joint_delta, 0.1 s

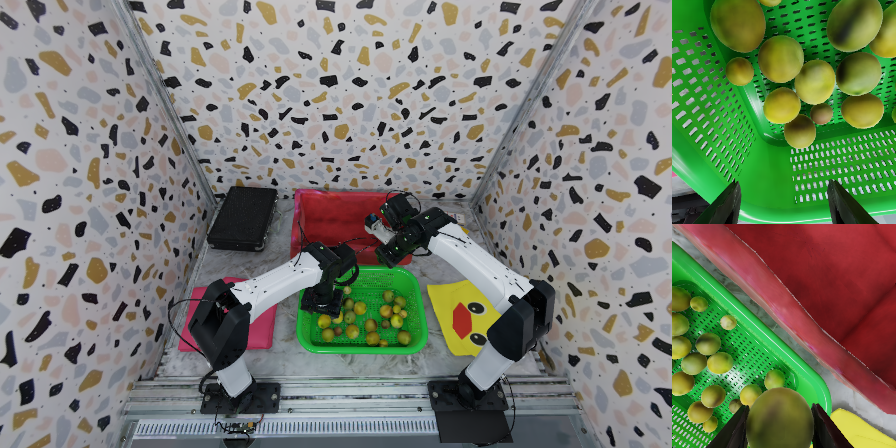R joints 33 97 94 -65 -1 -7, 327 -95 209, 29 18 -94, 66 -75 6, 41. L joints -46 99 78 -75 5 -31, 190 88 122, -12 0 -99, -25 -97 3, 61. Camera -121 69 891, 64 -2 -77, -1 -100 2

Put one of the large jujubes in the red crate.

R478509529527506518496 L491519515476522493501
